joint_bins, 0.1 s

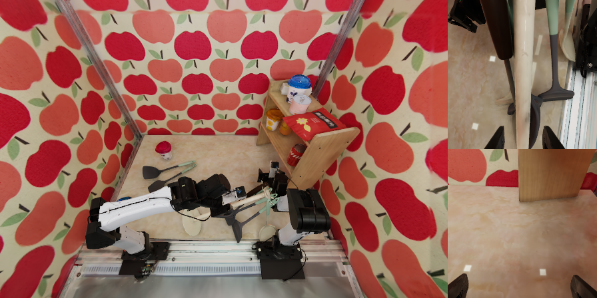R joints -3 91 17 55 -3 -1, 379 -307 99, 95 3 -32, 3 -100 -2, 91. L joints -70 88 86 -53 -1 10, 131 -72 248, 20 -54 -81, -98 -18 -12, 35. Camera -129 -48 903, 64 -1 -77, -1 -100 0

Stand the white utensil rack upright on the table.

128 128 128 128 128 128 255 128 131 126 133 128 128 101
